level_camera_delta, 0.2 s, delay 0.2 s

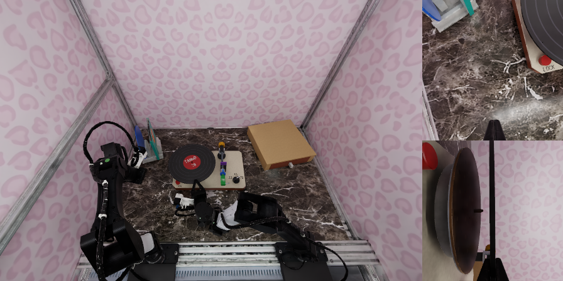R -81 780 393, -24 2 97, -1 -100 2, 4. L -316 696 386, 11 91 40, 97 -1 -25, 0. Camera 888, -1 76 65, 100 1 0

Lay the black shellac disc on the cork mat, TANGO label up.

R498500499500498501496 L500500500500500500500
